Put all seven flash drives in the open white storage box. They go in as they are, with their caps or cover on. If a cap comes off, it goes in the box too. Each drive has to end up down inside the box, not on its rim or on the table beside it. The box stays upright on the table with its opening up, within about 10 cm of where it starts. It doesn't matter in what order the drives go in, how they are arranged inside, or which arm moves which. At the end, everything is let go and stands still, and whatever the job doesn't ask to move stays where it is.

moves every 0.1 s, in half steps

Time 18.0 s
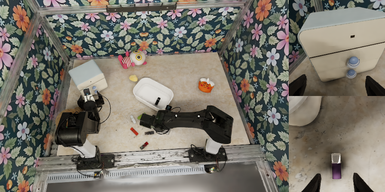C561 R529738333516593534591500459048 L418722378465523591594508534092

R496532505
R496530505
R499532504
R503532503498496496500
R503534503
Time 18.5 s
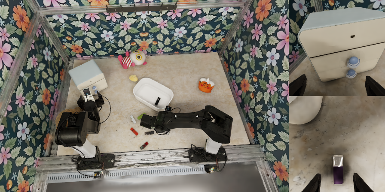C561 R528741333514593535592501460048 L418722378465523591594508534092

R503532503
R503528503
R503524503
R503518503
R504518501
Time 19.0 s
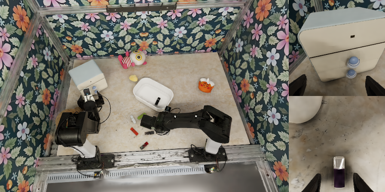C561 R528742333513593535592502461048 L418722378465523591594508534092

R504518501
R506518499
R506514499
R503508500
hold
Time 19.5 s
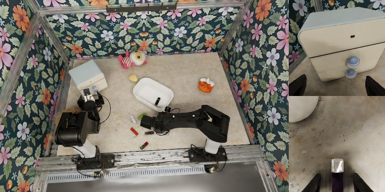C561 R529744333515593534592499462048 L418722378465523591594508534092

hold
hold
hold
hold
R500500500500500500460
R500498500500500500460
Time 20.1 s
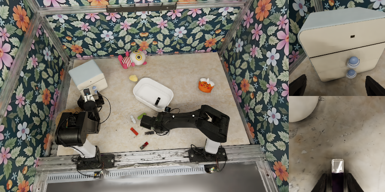C561 R529745333515593534592499462030 L418722378465523591594508534092

R500498500500500500471
R500498500500500500485
R500484500500500500485
R500470500500500500485
R498432499499498502490
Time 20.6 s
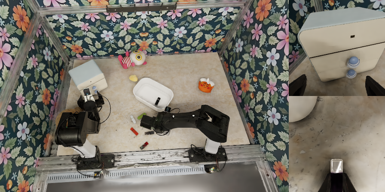C561 R529744333516593534592498462016 L418722378465523591594508534092

R496396502497496503490
R494366508496490505490
R497356510492486504490
R497392529490484500490
R496430546485482496490
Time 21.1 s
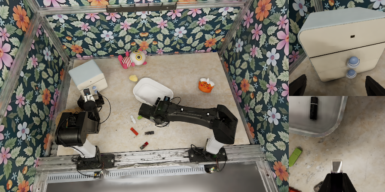C561 R525722339511593535594502466016 L418722378465523591594508534092

R494458552485482496490
R484482559485480496490
R472496560486478499490
R467502563486478502490
R463502568486480504490
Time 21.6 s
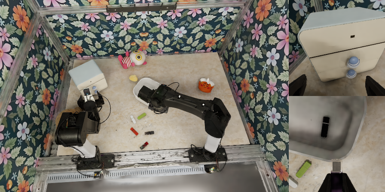C561 R523719354512595530596497473016 L418722378465523591594508534092

R458502571488480506490
R458502569488480506490
R459514567488478506490
R461524564488478506490
R466526555489480507490
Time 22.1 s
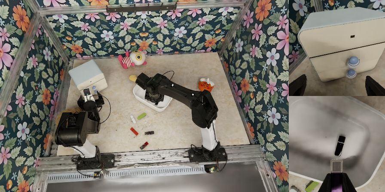C561 R518723370509596525598495482016 L418722378465523591594508534092

R467540548489480507490
R467548538489480507490
R465544534492482509490
R466542526493484512490
R468534521494484513490
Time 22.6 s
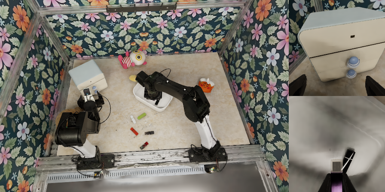C561 R517733377509598519599493491016 L418722378465523591594508534092

R469526519494486513490
R472524516496488512490
R474514510497492510490
R474510507498492512490
R475508506498492512490
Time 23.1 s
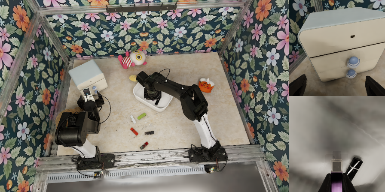C561 R515738379507598518600494496016 L418722378465523591594508534092

R477512507497490510490
R481518505495490509490
R483518502494492508490
R483516502495494509490
R482512501495494509490
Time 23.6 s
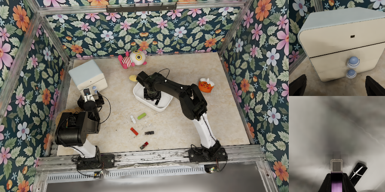C561 R515740380505599516600495500016 L418722378465523591594508534092

R483508499495496509490
R484508497497496507490
R486506499497498507490
R486504499497498507490
R486506499497498507490
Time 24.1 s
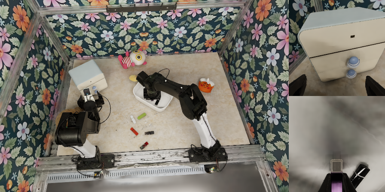C561 R514741380504599516600496502016 L418722378465523591594508534092

R488504498498498506490
R490502500
R494500501
hold
hold
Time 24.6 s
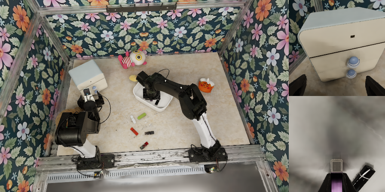C561 R513741380501599515600499502016 L418722378465523591594508534092

hold
hold
R500500500500500500533
R500500500500500500533
R500500500500500500526
hold
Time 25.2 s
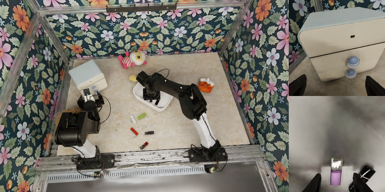C561 R513741380501599515600499502047 L418722378465523591594508534092

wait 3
R500484500
R500470500
R500432500498494499500
R501400498498490499500
R494384475496480499500
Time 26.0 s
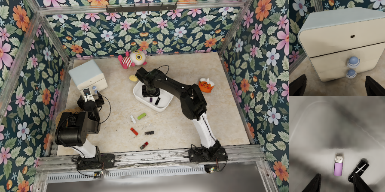C561 R511734381500599516600500504047 L418722378465523591594508534092

R491386447491470495500
R485420416488468493500
R475444400489466494500
R470466394491468495500
R469474398494470498500
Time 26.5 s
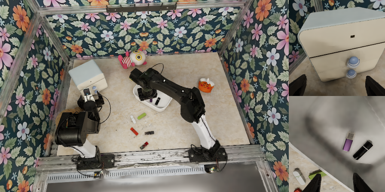C561 R506725369501600510597497524048 L418722378465523591594508534092

R470476407497474500500
R471476415497476503500
R468480415497476503500
R464482414499474504500
R464484417499474504500
